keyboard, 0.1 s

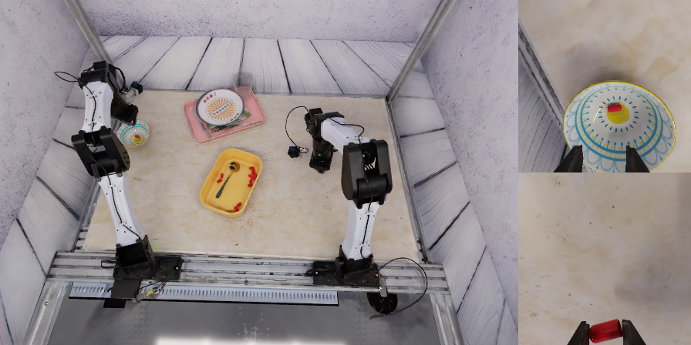R 230 901 520, 19 98 -3, 29 -2 96, 23. L -471 843 682, -5 98 19, 91 13 -40, 30. Camera 951, 1 87 48, 100 -1 0

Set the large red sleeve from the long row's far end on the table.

R> f3 s1 x4
